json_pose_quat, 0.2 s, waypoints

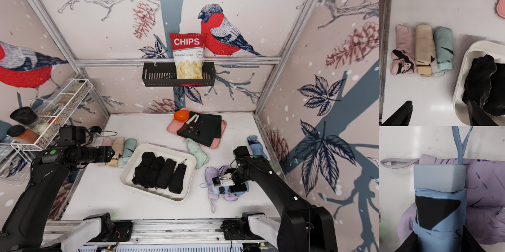R 171 -243 70, -4 27 -96, 99 15 0, 42. L 278 333 212, 52 0 -85, 0 -100 0, 68. Camera -53 -56 797, 64 0 -77, -1 -100 -1
{"right": {"position": [0.171, -0.243, 0.070], "rotation": [0.103, -0.647, -0.750, -0.090], "gripper": 0.042}, "left": {"position": [0.278, 0.333, 0.212], "rotation": [0.001, -0.963, 0.003, -0.271], "gripper": 0.068}}

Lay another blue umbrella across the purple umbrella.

{"right": {"position": [0.171, -0.240, 0.070], "rotation": [0.105, -0.652, -0.747, -0.084]}}
